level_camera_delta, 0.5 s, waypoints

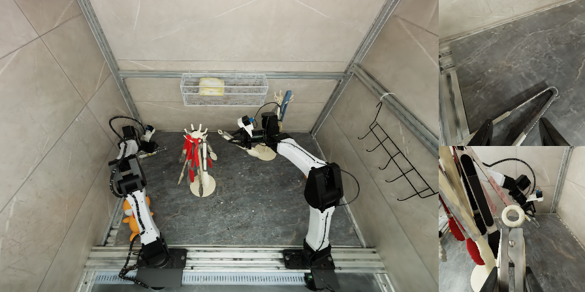R 58 601 548, -98 17 4, 4 3 100, 25. L -395 822 693, 24 73 64, 93 1 -36, 47. Camera 885, 1 77 64, 100 -1 0

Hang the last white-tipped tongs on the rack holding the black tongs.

R488413462503480516489 L500500500500500500501
